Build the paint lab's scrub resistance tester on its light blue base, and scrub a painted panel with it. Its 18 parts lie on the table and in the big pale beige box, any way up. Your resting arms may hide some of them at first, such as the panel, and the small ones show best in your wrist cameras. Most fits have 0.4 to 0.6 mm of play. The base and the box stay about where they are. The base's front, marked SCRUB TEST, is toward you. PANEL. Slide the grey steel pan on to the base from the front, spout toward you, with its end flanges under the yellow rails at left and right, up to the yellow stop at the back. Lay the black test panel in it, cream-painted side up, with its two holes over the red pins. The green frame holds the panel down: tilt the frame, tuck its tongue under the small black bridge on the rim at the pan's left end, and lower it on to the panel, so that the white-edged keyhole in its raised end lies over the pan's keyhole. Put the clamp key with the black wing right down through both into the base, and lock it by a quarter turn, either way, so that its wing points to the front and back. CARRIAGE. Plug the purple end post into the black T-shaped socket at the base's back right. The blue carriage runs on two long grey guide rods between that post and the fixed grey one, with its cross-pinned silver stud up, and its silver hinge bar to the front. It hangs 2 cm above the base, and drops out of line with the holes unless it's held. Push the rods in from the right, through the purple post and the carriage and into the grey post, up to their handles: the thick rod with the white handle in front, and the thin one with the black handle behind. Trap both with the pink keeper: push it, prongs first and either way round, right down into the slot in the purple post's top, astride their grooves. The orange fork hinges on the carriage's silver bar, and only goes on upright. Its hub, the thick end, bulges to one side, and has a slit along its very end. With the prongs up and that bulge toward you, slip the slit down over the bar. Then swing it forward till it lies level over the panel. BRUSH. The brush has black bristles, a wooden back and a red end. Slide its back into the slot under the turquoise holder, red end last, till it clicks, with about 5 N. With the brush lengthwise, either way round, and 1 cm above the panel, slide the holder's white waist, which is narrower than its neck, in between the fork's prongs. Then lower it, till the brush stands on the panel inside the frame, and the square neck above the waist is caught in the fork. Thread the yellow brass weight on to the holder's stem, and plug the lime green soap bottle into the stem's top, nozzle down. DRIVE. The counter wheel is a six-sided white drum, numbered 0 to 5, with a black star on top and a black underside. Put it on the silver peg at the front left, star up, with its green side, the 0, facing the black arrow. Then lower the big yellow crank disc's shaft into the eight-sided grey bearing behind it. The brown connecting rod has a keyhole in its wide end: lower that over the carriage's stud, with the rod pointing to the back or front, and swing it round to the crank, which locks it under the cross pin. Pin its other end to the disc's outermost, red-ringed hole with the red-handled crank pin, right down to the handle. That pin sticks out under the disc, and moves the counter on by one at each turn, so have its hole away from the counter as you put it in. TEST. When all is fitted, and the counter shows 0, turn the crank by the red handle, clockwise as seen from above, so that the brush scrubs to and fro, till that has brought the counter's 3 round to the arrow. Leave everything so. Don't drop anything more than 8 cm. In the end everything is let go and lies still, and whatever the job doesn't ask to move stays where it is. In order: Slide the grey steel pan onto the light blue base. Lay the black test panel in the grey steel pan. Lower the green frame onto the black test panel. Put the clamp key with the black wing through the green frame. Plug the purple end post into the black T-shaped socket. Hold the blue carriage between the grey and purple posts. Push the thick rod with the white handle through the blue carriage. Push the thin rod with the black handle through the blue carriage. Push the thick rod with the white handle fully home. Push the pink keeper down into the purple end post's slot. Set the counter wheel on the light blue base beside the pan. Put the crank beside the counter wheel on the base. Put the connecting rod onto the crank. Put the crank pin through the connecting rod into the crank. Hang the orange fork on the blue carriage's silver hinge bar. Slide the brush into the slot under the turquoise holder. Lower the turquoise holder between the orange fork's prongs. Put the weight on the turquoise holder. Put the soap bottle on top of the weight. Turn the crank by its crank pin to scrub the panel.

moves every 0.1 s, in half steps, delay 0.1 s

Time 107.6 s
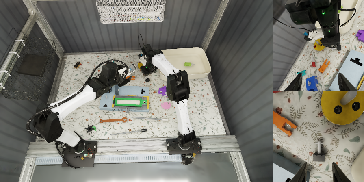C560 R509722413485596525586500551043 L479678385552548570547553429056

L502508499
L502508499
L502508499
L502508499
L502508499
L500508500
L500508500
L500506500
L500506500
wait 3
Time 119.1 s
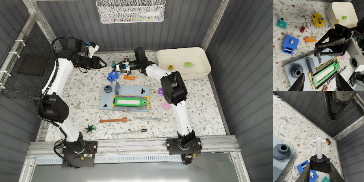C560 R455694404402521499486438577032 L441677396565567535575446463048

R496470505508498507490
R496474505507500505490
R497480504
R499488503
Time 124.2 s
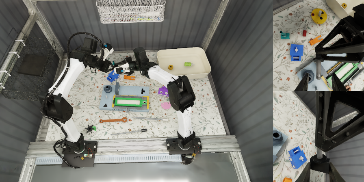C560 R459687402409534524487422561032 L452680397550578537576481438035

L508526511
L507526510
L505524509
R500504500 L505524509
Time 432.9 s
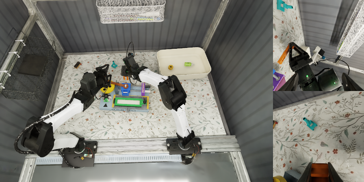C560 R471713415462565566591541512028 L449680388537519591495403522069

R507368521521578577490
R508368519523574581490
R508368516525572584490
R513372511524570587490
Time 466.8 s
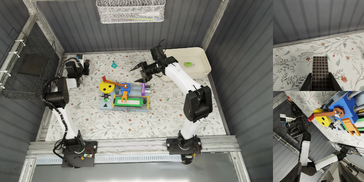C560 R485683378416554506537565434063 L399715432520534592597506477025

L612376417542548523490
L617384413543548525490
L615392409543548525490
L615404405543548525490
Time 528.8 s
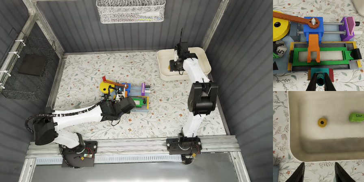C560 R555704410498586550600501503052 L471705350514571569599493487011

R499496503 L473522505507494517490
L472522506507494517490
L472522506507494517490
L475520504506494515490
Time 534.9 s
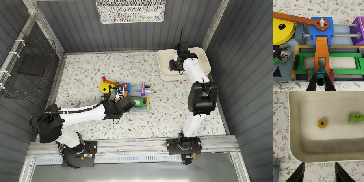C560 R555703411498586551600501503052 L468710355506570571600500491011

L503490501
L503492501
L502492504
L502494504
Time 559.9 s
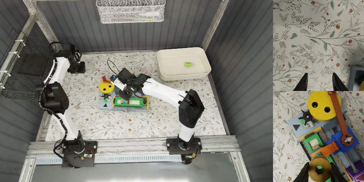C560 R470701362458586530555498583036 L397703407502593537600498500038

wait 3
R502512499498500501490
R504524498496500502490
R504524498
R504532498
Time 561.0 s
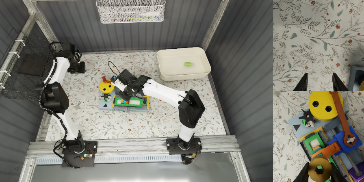C560 R470704362456585529555500584036 L397703407502593537600498500038

R502536499
R504536498
R504532498
R504528498
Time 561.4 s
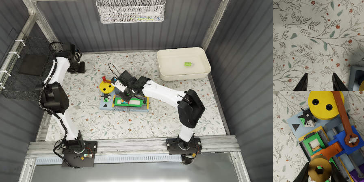C560 R470705362456585529555500584036 L397703407502593537600498500038

R504524498
R505524497
R505524497
R505524497
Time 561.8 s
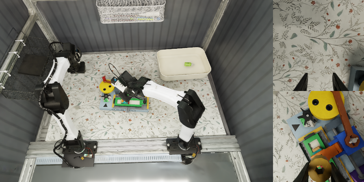C560 R470706362455584530555500584036 L397703407502593537600498500038

R505522497
R504516500
R503512501
R500508500
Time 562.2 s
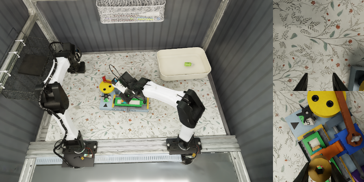C560 R470708362456585529555500584036 L397703407502593537600498500038

R500506500
R499506498
R499506498
R499506498
R499506498
R500506500
R500504500
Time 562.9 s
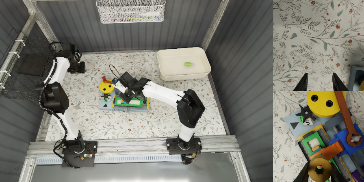C560 R470708362456585529555500584036 L397703407502593537600498500038

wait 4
R500500500
R498502501
hold
hold
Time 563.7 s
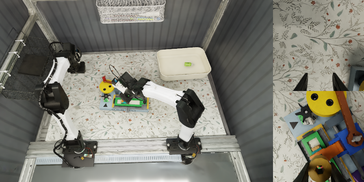C560 R470709362457585529555500583036 L397703407502593537600498500038

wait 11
R496498502
R495498503
R497498504
R497494504
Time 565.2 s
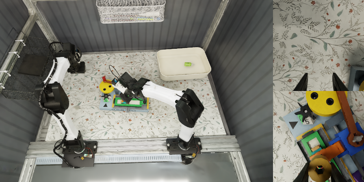C560 R470710362457586528555500583036 L397703407502593537600498500038

R497492504
R496492502
R496492502
R496492502
R496492502
R497492504
R499496503
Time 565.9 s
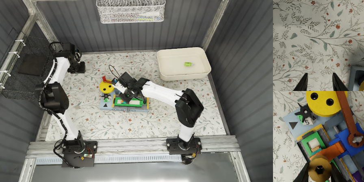C560 R470709362457586528555500583036 L397703407502593537600498500038

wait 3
R502506499
R501512497
R501518497
R504524498
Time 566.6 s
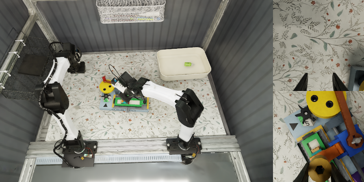C560 R470709362456585529555500583036 L397703407502593537600498500038

R505528497
R508536494
R508538494
R510538493
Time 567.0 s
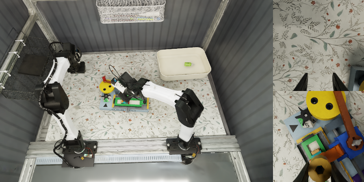C560 R469709363455584530555500583036 L397703407502593537600498500038

R513544491494500494490
R516552487494500492490
R500500500500500500490
R500500500
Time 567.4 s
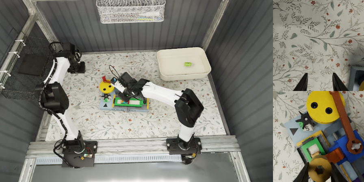C560 R467709364452582532555500583036 L397703407502593537600498500038

hold
R502504499
R504506498
R505508497
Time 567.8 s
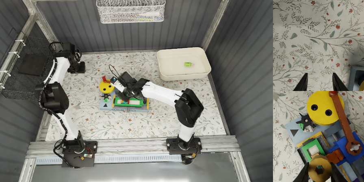C560 R467708364452582532555500583036 L397703407502593537600498500038

R505506497
R505506497
R504506498
R502504499
hold
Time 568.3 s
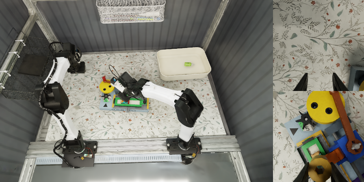C560 R467709364453582531555500583036 L397703407502593537600498500038

hold
hold
R508500494498500496490
R515500490497500495490
R518498488495500491490
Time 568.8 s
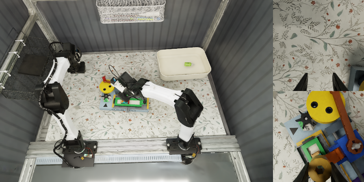C560 R468709364453583531555500583036 L397703407502593537600498500038

R522498486493500490490
R521496484494500489490
R515502490496500493490
R511508494
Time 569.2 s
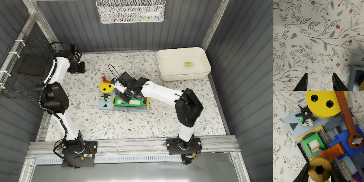C560 R470709362457586528555500583036 L397703407502593537600498500038

R508506498
R505506497
R505506497
R505506497
R505506497
R505506497
R506506499
R506506499
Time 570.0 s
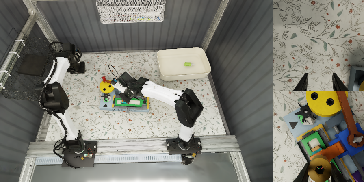C560 R470709362458586528555500583036 L397703407502593537600498500038

R504502498
hold
hold
hold
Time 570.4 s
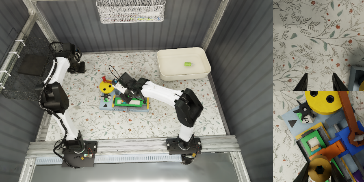C560 R471710362458587528555500583036 L397703407502593537600498500038

R501496502
R500496500
R500496500
R500496500
R500496500
R500496500
R500496500
R500496500
R500496500
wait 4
R500506500
R500512500
R500512500
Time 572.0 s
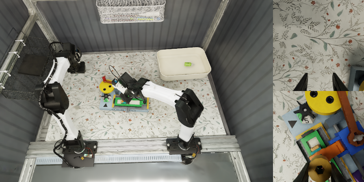C560 R471710362458586528555500583036 L397703407502593537600498500038

R500516500501500502490
R498518501
R498514501
R496514502
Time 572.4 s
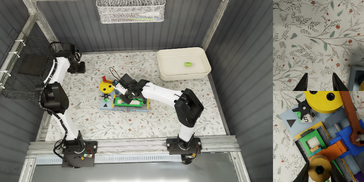C560 R471713362458586528555500583036 L397703407502593537600498500038

R498516501
R498516501
R498518501
R498520501501500502490
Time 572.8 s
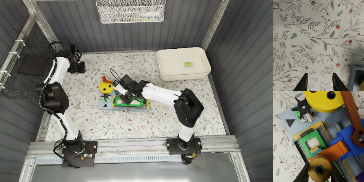C560 R471714362457586529555500583036 L397703407502593537600498500038

R498520501
R496516502
R498508501
R499510498
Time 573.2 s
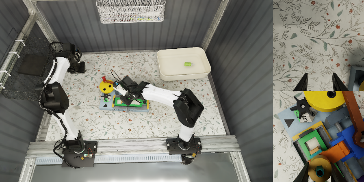C560 R471715362456585530555500583036 L397703407502593537600498500038

R499510498
R499508498
R500508500
R500508500
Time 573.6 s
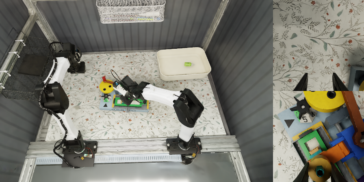C560 R470715362456585530555500583036 L397703407502593537600498500038

R500508500
R500508500
R500508500
R499508498
R499508498
R499508498
R500508500
R500508500
R500508500
R501506497
R501508497
R502506499
R500500500500500500490
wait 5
R500500500500500500528
R500500500500500500528
R500500500500500500525
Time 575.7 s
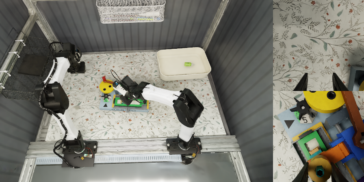C560 R470716362456585530555500583050 L397703407502593537600498500038

R502492499
R500488500
R500488500
R500488500
R500490500
R502490499
R500490500
R500490500
R500492500
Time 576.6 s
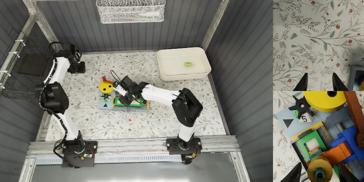C560 R470716362456585530555500583063 L397703407502593537600498500038

R502494499
hold
hold
hold
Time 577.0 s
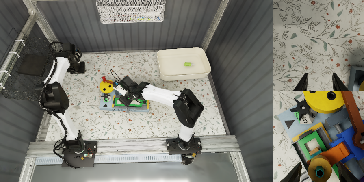C560 R470715362455584530555499583063 L397703407502593537600498500038

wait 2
R504490498
R507476496
R520440496501496497500
R529406498505492497500
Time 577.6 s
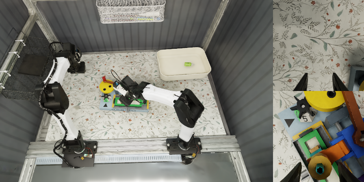C560 R472714361457585529555500583063 L397703407502593537600498500038

R555416543512486493500
R578444583516480487500
R601488609516478478500
R603508613514472472500
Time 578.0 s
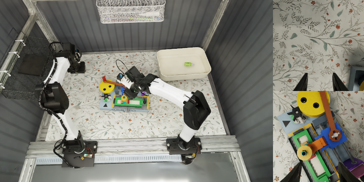C560 R481702370457584534553493584063 L397703407502593537600498500038

R596514608512470471500
R592518609511470474500
R596518608509472475500
R599518606509474475500
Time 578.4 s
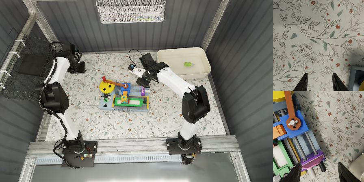C560 R500702389465586538546481587063 L397703407502593537600498500038

R602520602506474474500
R604524601506474474500
R610530596504474473500
R612534592504474473500
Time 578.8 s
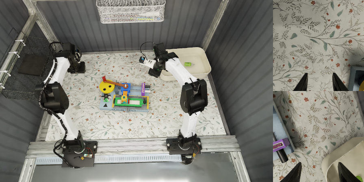C560 R521703409474587541537469588063 L397703407502593537600498500038

R617540583501474472500
R619542579499472473500
R624546575497472472500
R628552570496472471500
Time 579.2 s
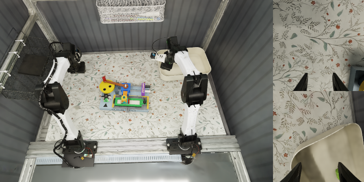C560 R539706422481589543527463589063 L397703407502593537600498500038

R630558557494472472500
R635564548491472471500
R638568542489478472500
R642570537490482473500
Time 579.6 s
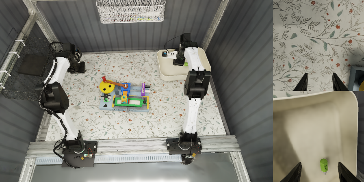C560 R561711434489590543514459590063 L397703407502593537600498500038

R621568524489486479500
R598564514489488483500
R563552507490490490500
R542546502490492494500
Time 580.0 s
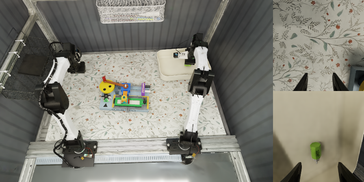C560 R583717439497591542507458591063 L397703407502593537600498500038

R515538499491494496500
R505536497490496498500
R502534495490498498500
R502534495490498498500
